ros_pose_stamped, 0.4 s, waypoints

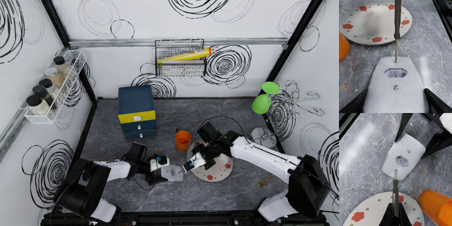R 215 -43 130, -1 48 -88, 82 51 27, 9. L 209 89 55, 5 -82 -56, -100 -7 2, 81. Camera -119 74 886, 64 -1 -77, -1 -100 1
right_pose: {position: {x: 0.2151, y: -0.0434, z: 0.1298}, orientation: {x: -0.444, y: -0.861, z: -0.218, w: 0.117}}
right_gripper: {position: 0.0091}
left_pose: {position: {x: 0.2093, y: 0.0885, z: 0.0550}, orientation: {x: 0.651, y: -0.599, z: 0.337, w: 0.322}}
left_gripper: {position: 0.0809}

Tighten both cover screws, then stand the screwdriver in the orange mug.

right_pose: {position: {x: 0.2138, y: -0.0456, z: 0.1264}, orientation: {x: -0.352, y: -0.896, z: -0.250, w: 0.101}}
right_gripper: {position: 0.0000}
left_pose: {position: {x: 0.2093, y: 0.0885, z: 0.0550}, orientation: {x: 0.652, y: -0.599, z: 0.336, w: 0.322}}
left_gripper: {position: 0.0741}
